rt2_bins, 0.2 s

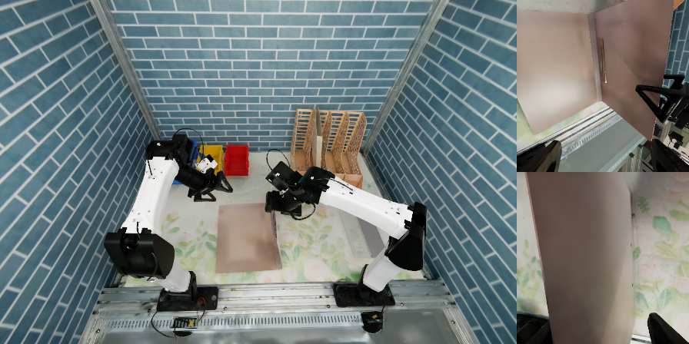R 232 -7 205, 28 26 -92, -1 -96 -27, 70. L 247 182 279, 4 -64 -77, -3 -77 64, 74. Camera -165 75 848, 67 -2 -75, -2 -100 1

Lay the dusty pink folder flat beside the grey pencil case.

0 127 110 124 128 127 129 86 128 128 128 128 128 128 40
